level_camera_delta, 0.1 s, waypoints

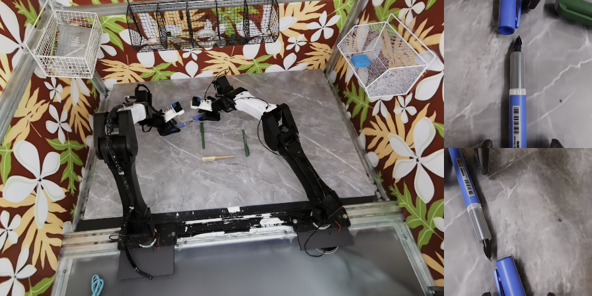R -116 840 671, -76 65 8, -8 -20 98, 37. L -225 843 610, 54 79 29, 46 1 -89, 37. Camera 857, -2 86 51, 100 2 0

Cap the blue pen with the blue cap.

R503505500500501498499 L500501500499499500501
